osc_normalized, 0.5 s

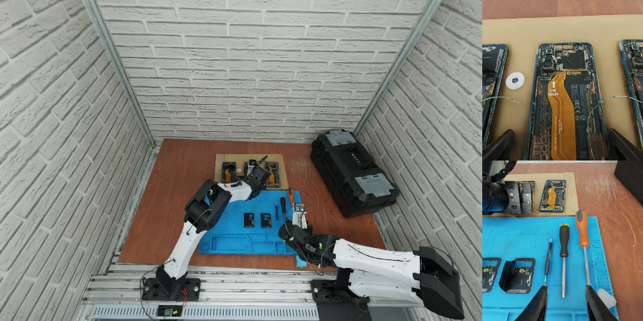R 224 -146 110, 82 0 -57, 1 -100 1, 40. L 481 10 20, 75 3 -67, 1 -100 -3, 93. Camera -123 71 894, 64 -1 -77, 1 -100 2

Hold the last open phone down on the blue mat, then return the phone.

[0.000, 0.000, 0.000, 0.000, 0.000, 0.000, 0.15, 0.003, 0.349, 0.256, -0.007, -0.009, 0.025, -0.99]
